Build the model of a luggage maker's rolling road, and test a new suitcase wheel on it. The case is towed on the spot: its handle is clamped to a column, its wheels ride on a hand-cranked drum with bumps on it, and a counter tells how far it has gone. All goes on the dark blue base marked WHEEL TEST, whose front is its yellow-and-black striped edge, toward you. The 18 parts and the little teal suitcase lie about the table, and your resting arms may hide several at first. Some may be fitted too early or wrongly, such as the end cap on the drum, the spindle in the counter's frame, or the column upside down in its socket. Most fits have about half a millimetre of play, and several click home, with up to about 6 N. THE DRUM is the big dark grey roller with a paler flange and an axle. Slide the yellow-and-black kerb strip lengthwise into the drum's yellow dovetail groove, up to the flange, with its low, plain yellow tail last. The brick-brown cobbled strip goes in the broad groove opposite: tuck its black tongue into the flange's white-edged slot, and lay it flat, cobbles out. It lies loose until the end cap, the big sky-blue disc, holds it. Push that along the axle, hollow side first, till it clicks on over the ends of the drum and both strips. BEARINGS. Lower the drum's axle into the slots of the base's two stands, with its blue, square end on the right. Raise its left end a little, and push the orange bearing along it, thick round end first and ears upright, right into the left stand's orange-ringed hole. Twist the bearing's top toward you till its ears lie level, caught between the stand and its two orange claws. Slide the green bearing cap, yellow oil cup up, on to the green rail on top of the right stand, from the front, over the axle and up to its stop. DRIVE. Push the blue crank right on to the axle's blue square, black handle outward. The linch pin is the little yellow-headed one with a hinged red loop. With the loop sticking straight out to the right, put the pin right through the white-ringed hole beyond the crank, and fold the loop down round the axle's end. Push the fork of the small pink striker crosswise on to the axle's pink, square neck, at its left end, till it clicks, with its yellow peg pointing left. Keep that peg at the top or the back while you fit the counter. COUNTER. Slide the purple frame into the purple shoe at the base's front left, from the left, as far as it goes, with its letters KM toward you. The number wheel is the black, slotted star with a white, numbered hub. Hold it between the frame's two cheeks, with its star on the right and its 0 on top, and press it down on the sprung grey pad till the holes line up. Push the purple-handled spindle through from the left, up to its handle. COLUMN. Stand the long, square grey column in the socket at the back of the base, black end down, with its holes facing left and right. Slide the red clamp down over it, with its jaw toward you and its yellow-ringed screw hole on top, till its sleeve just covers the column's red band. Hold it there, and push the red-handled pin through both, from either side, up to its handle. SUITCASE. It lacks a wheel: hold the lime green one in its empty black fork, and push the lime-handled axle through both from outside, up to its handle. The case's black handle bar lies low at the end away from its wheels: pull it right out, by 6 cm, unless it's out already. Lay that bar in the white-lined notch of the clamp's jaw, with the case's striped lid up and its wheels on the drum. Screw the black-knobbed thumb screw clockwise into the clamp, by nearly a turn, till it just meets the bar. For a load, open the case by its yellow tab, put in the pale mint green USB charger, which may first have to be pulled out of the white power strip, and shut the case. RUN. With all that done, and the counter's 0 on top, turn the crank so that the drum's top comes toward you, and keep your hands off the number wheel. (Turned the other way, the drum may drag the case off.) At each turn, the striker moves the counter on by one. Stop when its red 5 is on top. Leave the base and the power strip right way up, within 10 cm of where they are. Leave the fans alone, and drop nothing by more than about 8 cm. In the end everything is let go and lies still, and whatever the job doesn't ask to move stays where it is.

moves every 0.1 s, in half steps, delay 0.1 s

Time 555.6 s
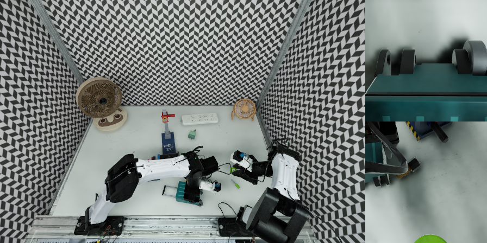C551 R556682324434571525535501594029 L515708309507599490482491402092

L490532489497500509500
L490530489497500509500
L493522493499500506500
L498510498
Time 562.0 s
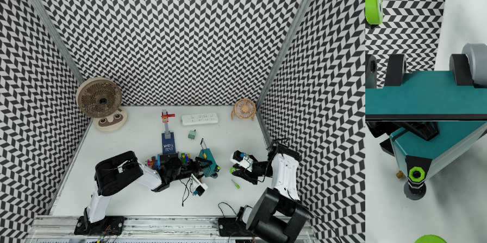C551 R556682324434571525535501594029 L532693332595514528488599492081

L519446507518502471490
L524442508516502471490
L528438510516502473490
L526438508516502473490
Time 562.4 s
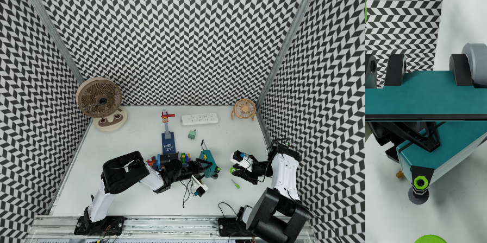C551 R556682324434571525535501594029 L534696333595512528489599493081

L525440506514502475490
L525444506514502475490
L525446504515502477490
L523444503515502477490
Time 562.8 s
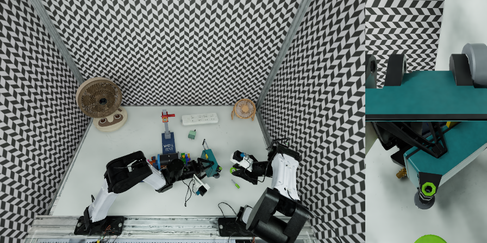C551 R556682324434571525535501594029 L536697334595511528490599494081

L518440499513502478490
L516438500513502478490
L514436500512502476490
L514436500512500476490
L514438500513500478490
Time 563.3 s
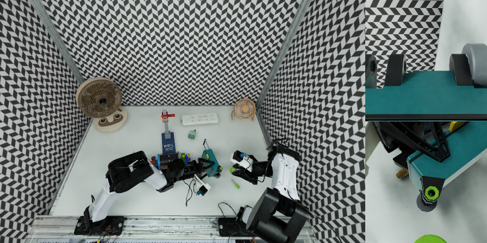C551 R556682324434571525535501594029 L537697335595511528491599494081

L512442498513500478490
L506454499509500482490
L502468502506500487490
L498482502503500493490
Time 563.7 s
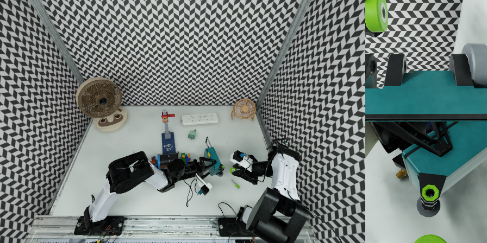C551 R556682324434571525535501594029 L538691334596502528498600499081

L498492502
hold
hold
hold
